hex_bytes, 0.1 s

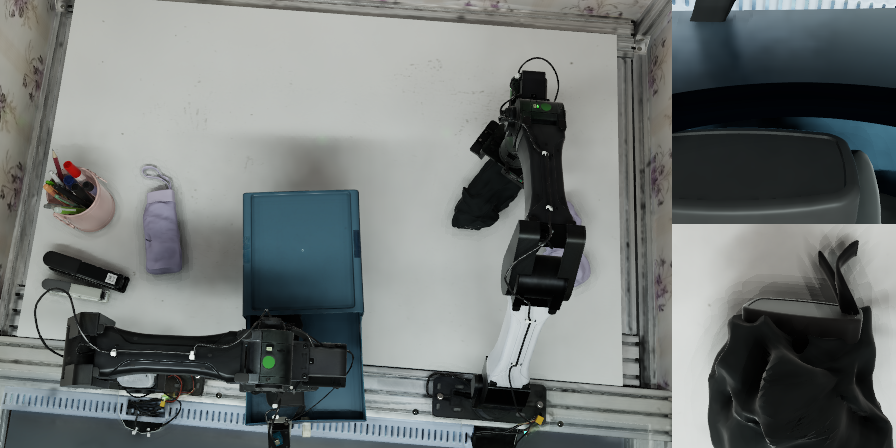R 308 1383 472, 0 100 0, 79 0 -62, 87. L -85 1273 98, -1 100 0, -100 -1 -3, 69. Camera 1455, 0 97 26, 100 0 0

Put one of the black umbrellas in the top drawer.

7FC8008788008008000578058047D681A8037FA384
